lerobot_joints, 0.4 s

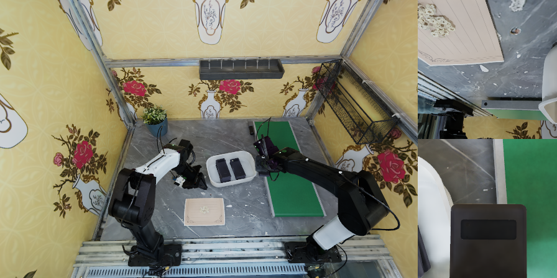R joints 29 93 63 -37 17 30, 344 -168 113, 48 -7 -88, -9 -100 3, 47. L joints -18 98 66 -60 40 -93, 239 111 114, -23 -59 -77, 96 -28 -7, 3. Camera -119 85 871, 64 0 -77, -2 -100 -2
{"right_j1.pos": 29.1, "right_j2.pos": 92.8, "right_j3.pos": 62.7, "right_j4.pos": -36.6, "right_j5.pos": 16.8, "right_j6.pos": 30.2, "right_grip.pos": 50, "left_j1.pos": -17.8, "left_j2.pos": 98.3, "left_j3.pos": 65.9, "left_j4.pos": -60.2, "left_j5.pos": 39.7, "left_j6.pos": -93.1, "left_grip.pos": 3}

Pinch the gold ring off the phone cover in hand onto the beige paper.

{"right_j1.pos": 18.1, "right_j2.pos": 93.5, "right_j3.pos": 62.0, "right_j4.pos": -31.3, "right_j5.pos": 9.7, "right_j6.pos": 18.0, "right_grip.pos": 4, "left_j1.pos": -17.6, "left_j2.pos": 93.1, "left_j3.pos": 58.9, "left_j4.pos": -54.8, "left_j5.pos": 34.7, "left_j6.pos": -92.9, "left_grip.pos": 0}
